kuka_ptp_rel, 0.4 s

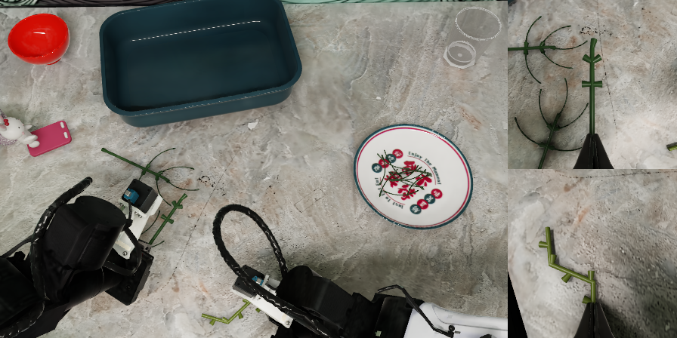R joints 65 85 23 10 -1 -1, 128 -19 14, 26 56 -79, 91 -41 0, 4. L joints -37 54 24 -26 -5 -6, 199 165 73, 48 -28 -83, -50 -87 0, 4. Camera 6 -7 716, 45 2 -89, 1 -100 -1

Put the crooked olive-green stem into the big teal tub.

R: PTP_REL {A1 -9.63, A2 -2.73, A3 11.58, A4 -14.99, A5 -5.63, A6 -7.60}
R: GRIP(0.0)
L: GRIP(0.0)
